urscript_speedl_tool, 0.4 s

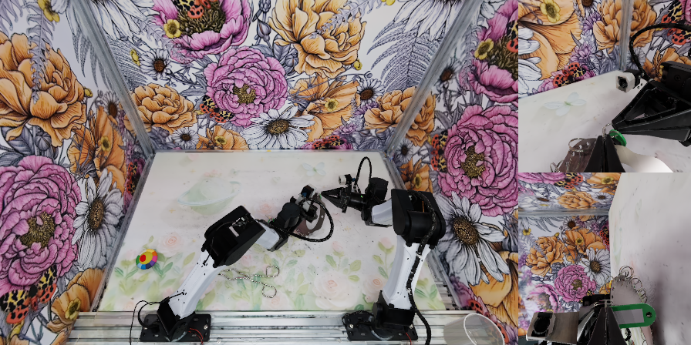R 249 789 563, -94 8 33, 7 100 -4, 1. L 206 785 551, 65 4 76, 76 -1 -65, 3. Camera 886, 0 76 65, 100 0 0

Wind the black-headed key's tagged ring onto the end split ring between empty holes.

speedl(in_tool([-0.031, -0.034, 0.010, 0.05, 0.01, 0.10]), a=5) # right
rq_move(255) # right
speedl(in_tool([0.035, 0.000, -0.032, 0.01, 0.11, 0.01]), a=5) # left
rq_move(251) # left
